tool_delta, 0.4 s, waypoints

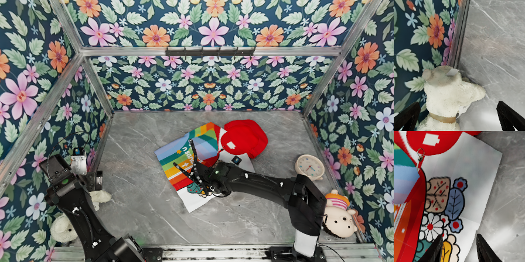R 112 807 367, 24 84 49, 77 14 -62, 43. L -414 704 320, -30 80 51, 95 24 19, 94. Camera 902, 0 79 61, 100 0 0

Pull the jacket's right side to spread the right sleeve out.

R448498484470481518494 L460475482499465513500
